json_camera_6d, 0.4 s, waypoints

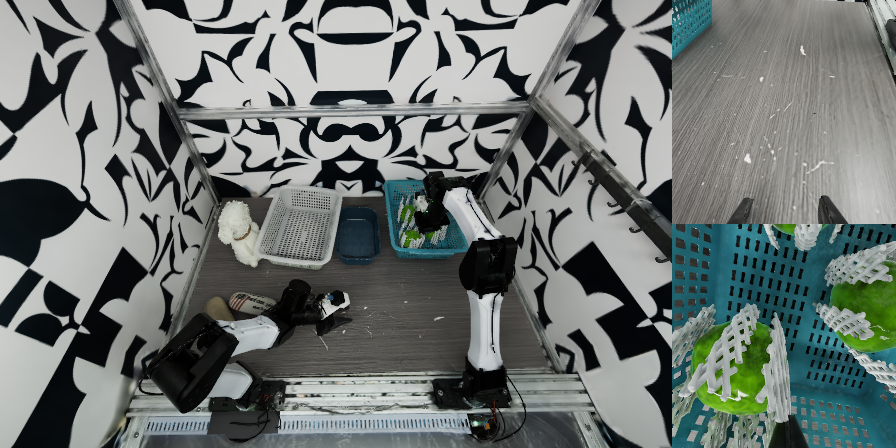R 309 26 993, -2 52 85, 98 -15 12, 2. L 31 268 841, 90 12 42, 19 76 -63, 33. Camera 907, 0 -63 -78
{"right": {"position": [0.309, 0.026, 0.993], "rotation": [-0.190, -0.842, 0.506, 0.982, -0.150, 0.118], "gripper": 0.002}, "left": {"position": [0.031, 0.268, 0.841], "rotation": [0.398, -0.642, -0.655, 0.191, 0.756, -0.626], "gripper": 0.033}}

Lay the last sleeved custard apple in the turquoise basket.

{"right": {"position": [0.315, 0.027, 1.008], "rotation": [-0.181, -0.842, 0.508, 0.983, -0.144, 0.113], "gripper": 0.000}, "left": {"position": [0.031, 0.268, 0.841], "rotation": [0.398, -0.643, -0.654, 0.191, 0.756, -0.626], "gripper": 0.034}}
